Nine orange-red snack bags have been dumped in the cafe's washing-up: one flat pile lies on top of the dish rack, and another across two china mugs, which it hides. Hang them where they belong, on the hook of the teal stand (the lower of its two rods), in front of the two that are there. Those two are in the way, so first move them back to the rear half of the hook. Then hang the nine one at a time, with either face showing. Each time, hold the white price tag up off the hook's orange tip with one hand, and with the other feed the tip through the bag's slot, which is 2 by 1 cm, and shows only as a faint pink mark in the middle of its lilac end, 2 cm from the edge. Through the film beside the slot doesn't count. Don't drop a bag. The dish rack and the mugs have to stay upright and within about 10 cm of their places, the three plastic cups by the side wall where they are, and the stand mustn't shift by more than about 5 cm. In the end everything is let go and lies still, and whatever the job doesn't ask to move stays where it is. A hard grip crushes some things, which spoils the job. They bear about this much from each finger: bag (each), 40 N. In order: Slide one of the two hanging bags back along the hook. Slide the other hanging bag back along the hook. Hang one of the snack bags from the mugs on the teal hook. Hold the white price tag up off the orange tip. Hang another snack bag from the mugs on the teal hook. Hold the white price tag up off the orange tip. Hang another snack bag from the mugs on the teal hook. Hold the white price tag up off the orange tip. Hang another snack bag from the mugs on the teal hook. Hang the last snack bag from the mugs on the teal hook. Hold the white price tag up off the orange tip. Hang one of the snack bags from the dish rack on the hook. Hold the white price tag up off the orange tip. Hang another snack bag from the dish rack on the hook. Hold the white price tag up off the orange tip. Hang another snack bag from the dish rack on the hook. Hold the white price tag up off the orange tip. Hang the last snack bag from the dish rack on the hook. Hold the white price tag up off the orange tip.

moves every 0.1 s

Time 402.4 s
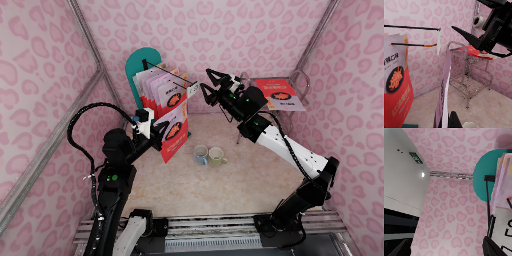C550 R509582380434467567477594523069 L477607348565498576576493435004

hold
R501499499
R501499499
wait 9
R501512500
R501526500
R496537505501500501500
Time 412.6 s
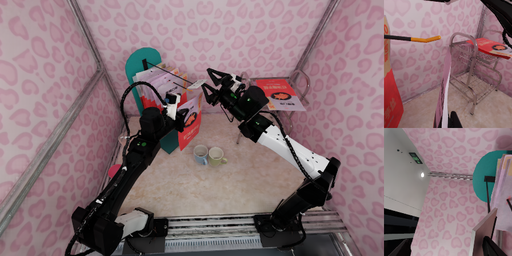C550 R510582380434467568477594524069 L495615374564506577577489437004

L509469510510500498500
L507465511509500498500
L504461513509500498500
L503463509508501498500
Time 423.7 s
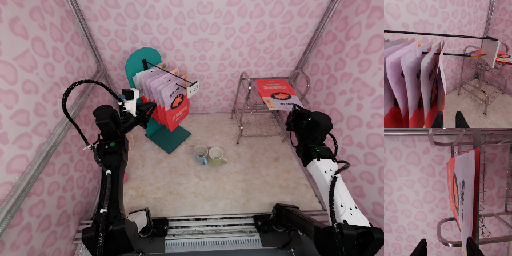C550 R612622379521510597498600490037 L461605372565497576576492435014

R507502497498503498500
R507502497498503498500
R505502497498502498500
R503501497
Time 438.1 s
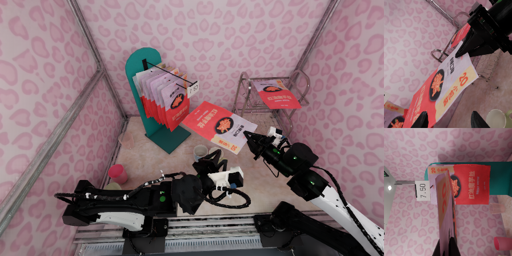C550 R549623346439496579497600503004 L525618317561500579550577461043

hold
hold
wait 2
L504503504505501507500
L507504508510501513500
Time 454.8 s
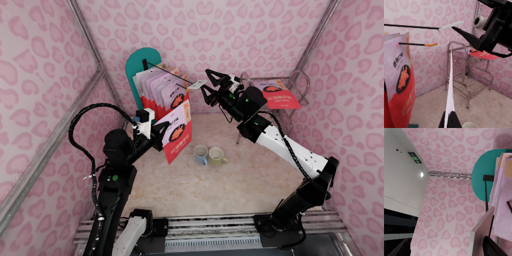C550 R509583380434467568477595523069 L477607348564498577576492436004

R501497499
R501498499
hold
hold
L510500511
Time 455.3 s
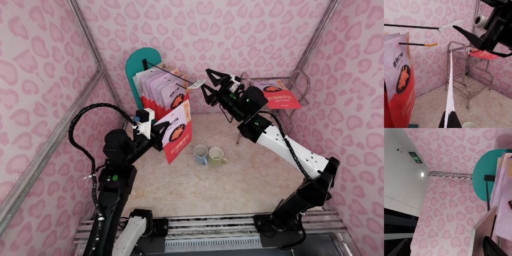C550 R509582380434467567477594524069 L477607348564498577576492436004

L519501523
L519499523
L519498530
L517493531503496500500
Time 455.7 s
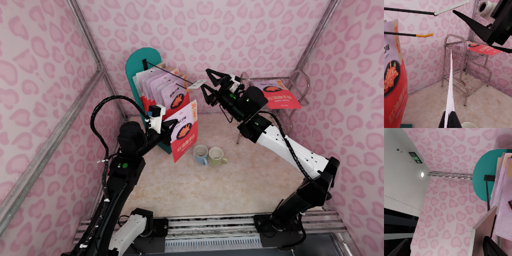C550 R509582380434467567477594524069 L485613357566504575575490434003

L513483522506496499500
L516478523507497498500
L517473525508497498500
L515470522509498497500
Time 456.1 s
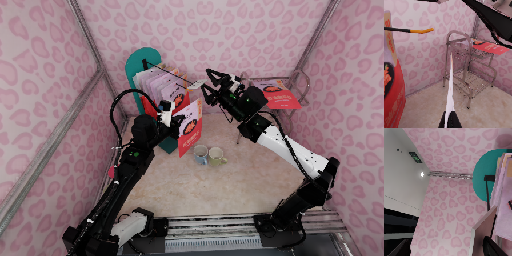C550 R509582380434467567477594524069 L492615366566506575575490435003

L513469522509498497500
L510469519508498497500
L510467518508498497500
L509468515508499497500
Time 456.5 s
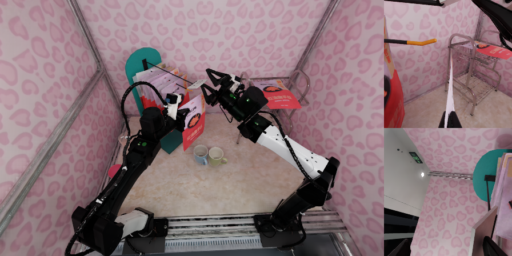C550 R509582380434467567477594524069 L496614374565506576576491436003

L506470511508499497500
L503467512507499497500
L501462514507500497500
L500464510507500497500
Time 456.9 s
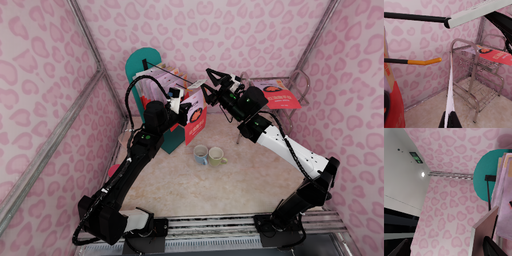C550 R509582379434467567477594524069 L498610379564504576576491436003

L498471503506500498500
L497479497505500498500
L497481497504500498500
L497481497504500498500
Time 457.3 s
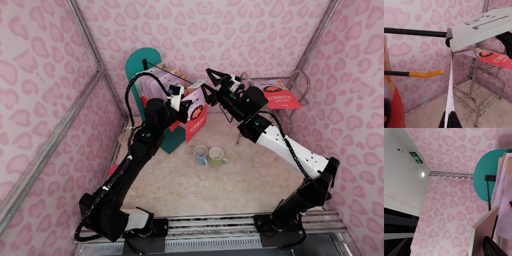C550 R509582379434467567477594524069 L498609380564503576576492436003

L497481497504500498500
L497482497504500499500
L497487498
L499494498
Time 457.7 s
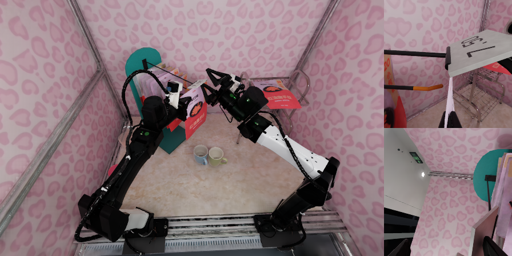C550 R509582379434467567477594524069 L498604380564499577576493436003

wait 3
L500502501
L500503503
L497503504499499500500
L494503506
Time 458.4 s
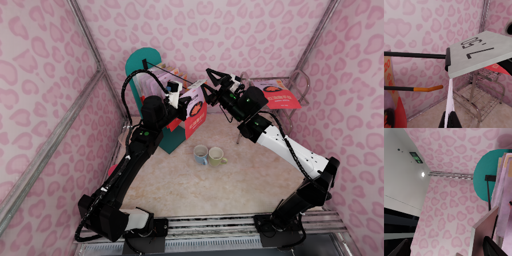C550 R509582379434467567477594524069 L497604380564499577576493436003

L492502507499497500500
L491503508499497500500
L492504509
L493506510
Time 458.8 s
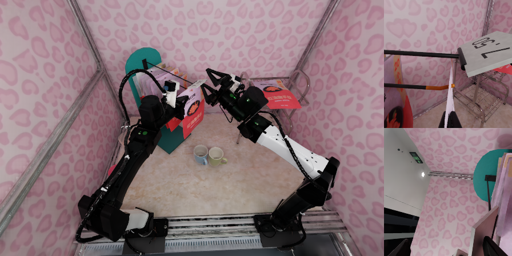C550 R509582379434467567477594524069 L495604381563499578578493437003

L494506510
L496506509
L497505508500501499500
L497504508500503499500
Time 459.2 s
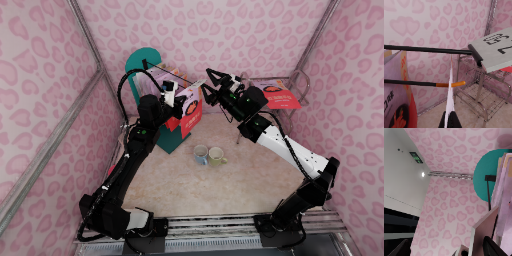C550 R509582379434467567477594524069 L493605383562500578578493438003

L496504508500504499500
L498504507500503499500
L501503504
L503501502
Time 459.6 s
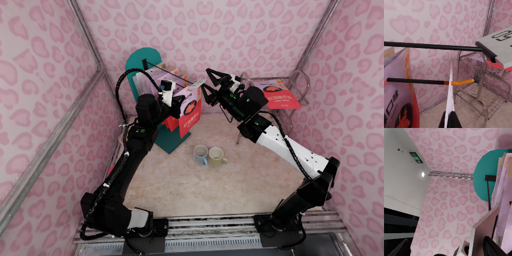C550 R509582379434467567477594524069 L491606385564500577577493436003

L503500502
L502501503
L502502503
L501502503
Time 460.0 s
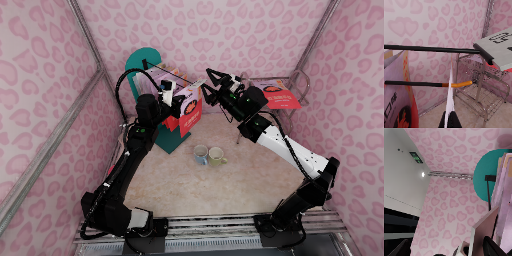C550 R509582379434467567477594524069 L491605385564499576576494436003

L501502502
L501502501
L500502501
L500502500
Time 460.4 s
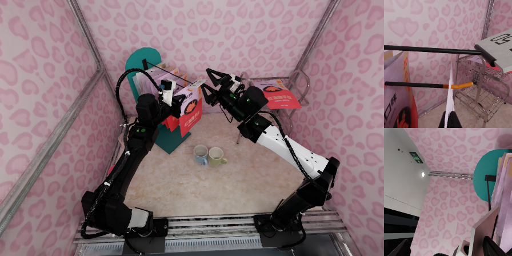C550 R509582379434467567477594524069 L492605385564498576576493436003

L500503500
L500503500
L500503500
L500503500
L500503500
L500502500
L500502500
L500502500
L500502500
L500502500
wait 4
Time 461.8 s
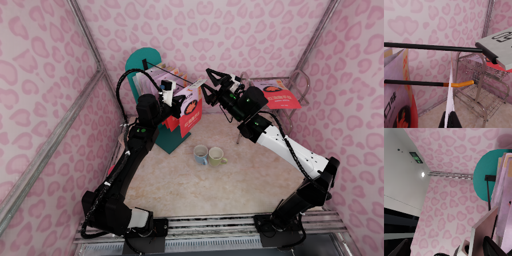C550 R509582379434467567477594524069 L492606385564499576576493436003

R500514501 L491500508
R500527501 L482500516
R496536505501500501500 L478500519
R492533508504500504500 L481498518
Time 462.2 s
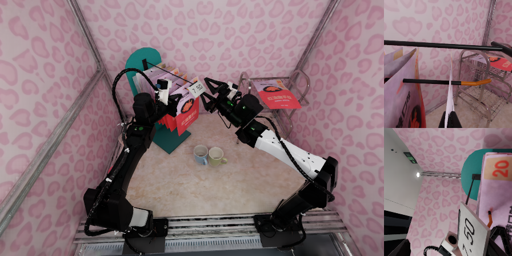C550 R508593380433470568479595521069 L487607389565498576576493435004

R500526503504501503500 L485498514
R506526498501501501500 L487498513
R520524496498504499500 L490498510499500500511
R535513492498506499500 L494498507499499500511
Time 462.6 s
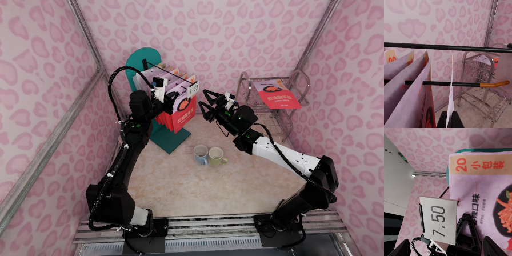C550 R509606379433473569481596519069 L484605391565496576575494435010

R545500489500508501500 L497499504498499500507
R550496491500509501500 L491507494495499501500
R548504495498510500500 L484512485493499501500
R545513498495510499500 L478514475492499501500
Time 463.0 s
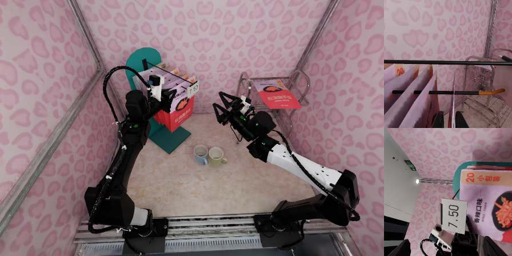C550 R525603374439471574480596522069 L480601389564491576576497436014

R532517502494507498500 L482516477491500501500
R532518502493507497500 L485520477490501501500
R534519501493507497500 L485527478487501501500
R541522499493508496500 L481534477485501501500
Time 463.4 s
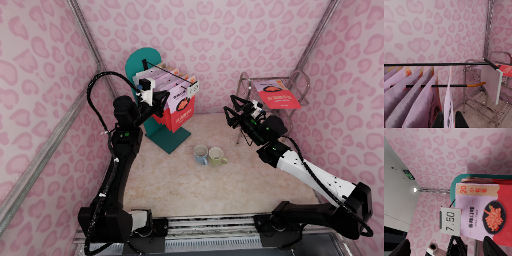C550 R537607373445474579483597520069 L474598380564488576577501436014

R532517500494507497500 L485531482485501500500
R531517500494507497500 L486529482486502500500
R532520500493507496500 L487531482485502500500
R539526500491508496500 L483534480484501499500
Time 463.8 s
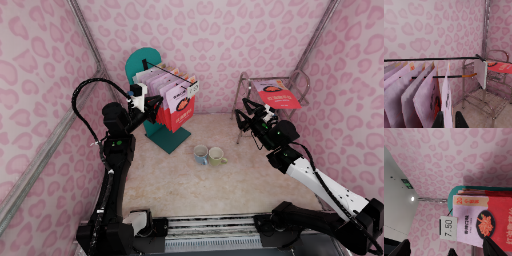C550 R549609371452477585486597518069 L469598371564488576577502436014

R531520500493506496500 L488532485484501499500
R528519498493504497500 L494530493485502499500
R529522499492504496500 L499531502484502498500
R536526499491505496500 L499533507483501498500
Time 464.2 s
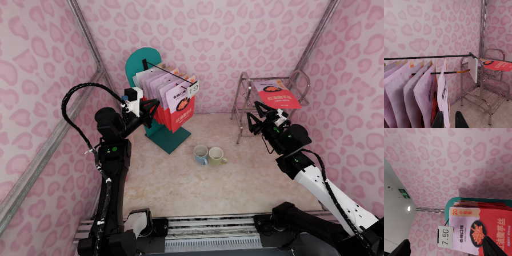C550 R561612369460480589488598516069 L467597366565488575576503435014

R527521499492503497500 L498533508484500498500
R526520500492503497500 L497532509484500498500
R528522502491503497500 L497531509484499498500
R536525503490505496500 L497529508485499498500
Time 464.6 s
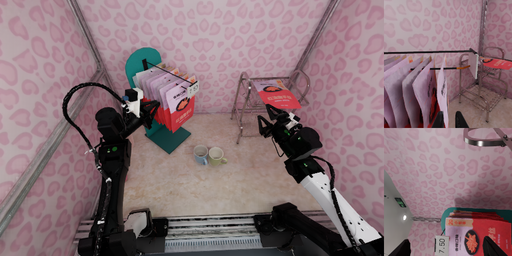C550 R573615368467484593491599513069 L467600367565491575576500434014

R525521503491503497500 L498525507488499498500
R523519506492502498500 L498519505490499499500
R526520510491503498500 L499512504493499499500
R536520513490506497500 L499505502496499499500
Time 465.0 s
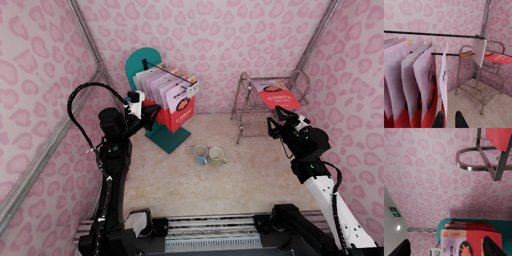C550 R584618369475489596494599510069 L466606369565498576576492435014

R538519518489507497500
R535517522490506497500 L500497499
R535510524491507497500 L500496499
R524504517494504497500 L500496499
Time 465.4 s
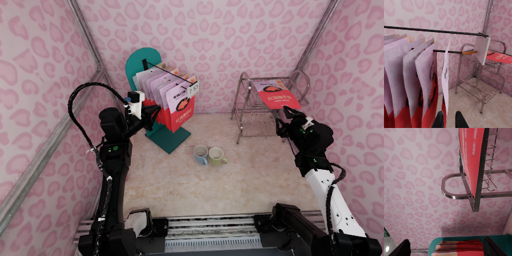C550 R597624375485500599495600500069 L466606369564499576576491436014

R524500517495505496494 L500496498
R525499518496505496494 L501496498
R528500521496506495488 L501496498
R526502520495506496488 L501496498
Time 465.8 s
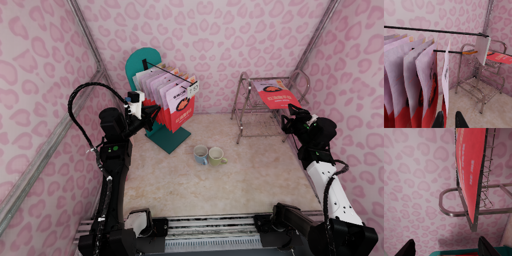C550 R605624380492504600496600496057 L466606369564499577576491436014

R520501516496504496488 L501496498
R518498513497504496488 L501496498
R517498511497504496488 L501496498
R515499510497503497491 L501496499
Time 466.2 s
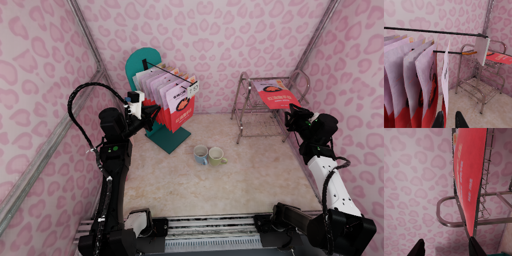C550 R609625383495506600497600494040 L466606369564498577576491436014

R514500510497503497495 L500497499
R513501509497503497500
R513501510498503497500
R514500509498503497500
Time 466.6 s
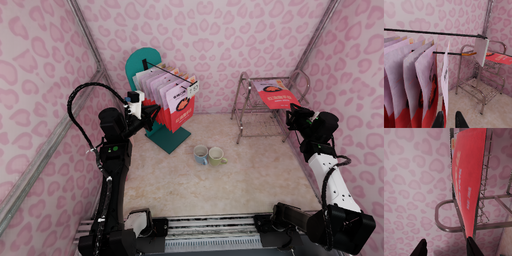C550 R611625385496508600497600492037 L466606369564498577576492436014

R513499508498503497500
R510497507499503497500
R508497505499502497500
R507498505499502497500
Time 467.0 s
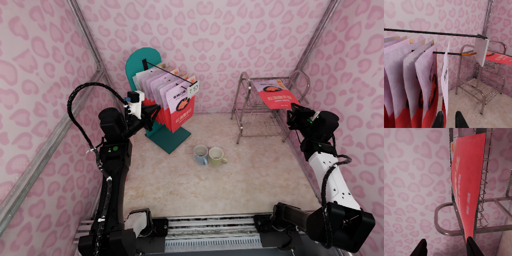C550 R612625385498508600498600491037 L466606369564498577576492436014

R507498505499502497500
R507498505499502498500
R506499504
R504501502
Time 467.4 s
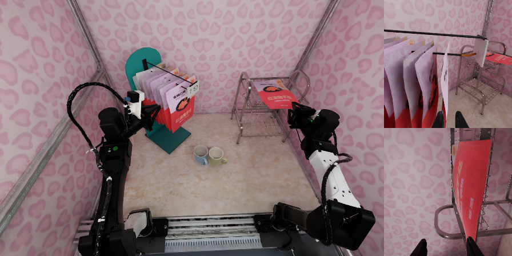C550 R614625386499509600499600491037 L466605369564498577576492436014

R502501501
hold
hold
hold
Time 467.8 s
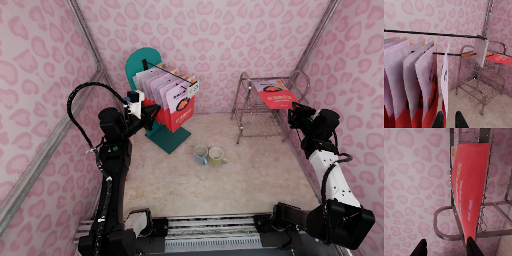C550 R614625387500509600500600491037 L466605369564498577576492436014

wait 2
R505505505498501500500
R511511509497503500500
R510510508497503500500
R510511508497503500500
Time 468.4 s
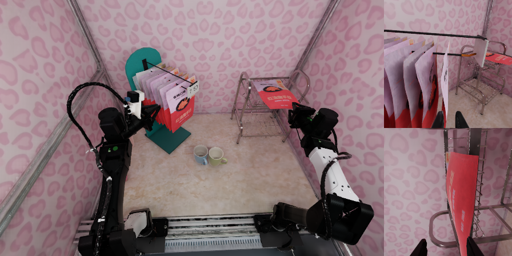C550 R617628389502513599499599487037 L466605369564498577576492436014

R508508508498503499500
R509507508498503499500
R507505506
R506503504
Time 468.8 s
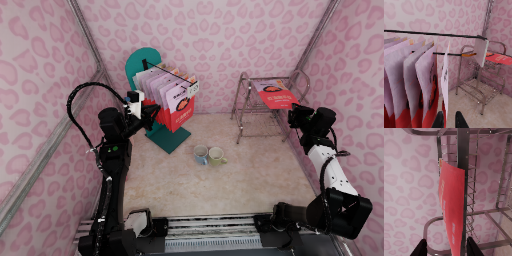C550 R619631391504516599499599484037 L466605369564498577576492436014

R505501504500502499500
R506502505
R506502506500502500500
R506502506
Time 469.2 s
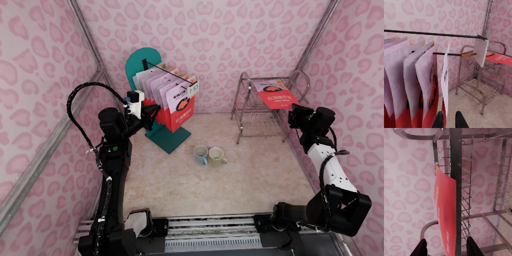C550 R621633393506518598498598482037 L466605369564498577576492436014

R505500505500502499500
R503497503
R502495501
R500496500
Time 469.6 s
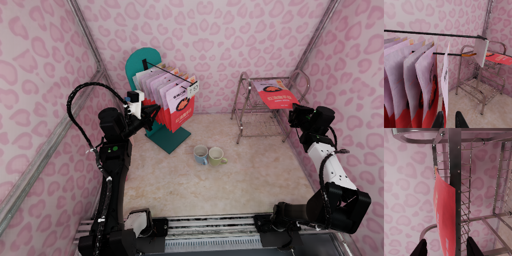C550 R622633394508518598499598482037 L466605369564498577576492436014

R499498500
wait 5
R492498502501498500500
R485499503501496500500
R478499505501494500500
R475499505501493500500
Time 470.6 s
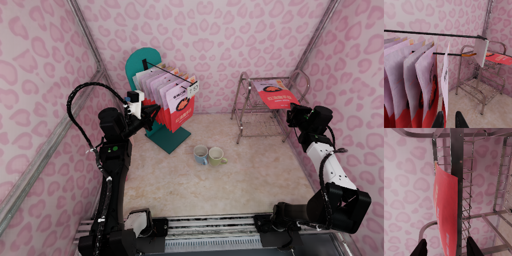C550 R619633395505518598499598482037 L466605369564498577576492436014

R481499504501495500500
R489499506501496500500
R494499509
R495500509
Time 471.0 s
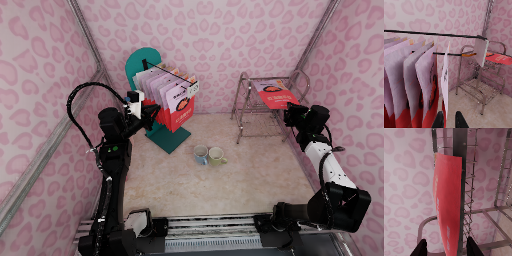C550 R616633396502518598500598482037 L466605369564498577576492436014

R495499510500498500500
R494497510
R495496511500498500500
R496499508
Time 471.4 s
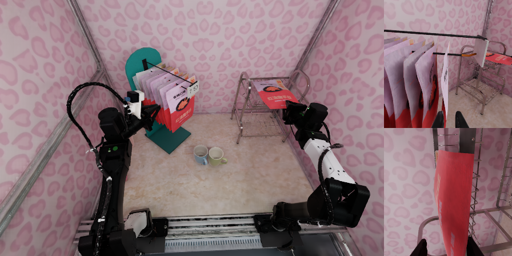C550 R615633398501518598500598482037 L466605369564498577576492436014

R497501505
R496503501504498501500
R496503500509498501500
R496505499513498501494
